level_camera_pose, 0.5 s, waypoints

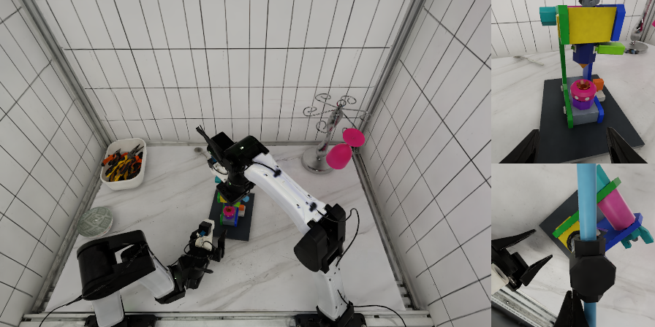R -38 668 435, -12 98 16, 74 -2 67, 0. L -108 808 397, 29 21 93, 95 0 -30, 63. Camera 893, -1 76 65, 100 1 0
R490667359488598516574498567000 L473702349529521593595500470063

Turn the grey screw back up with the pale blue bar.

R490664358484597517574500567001 L474702350528520594596500471064
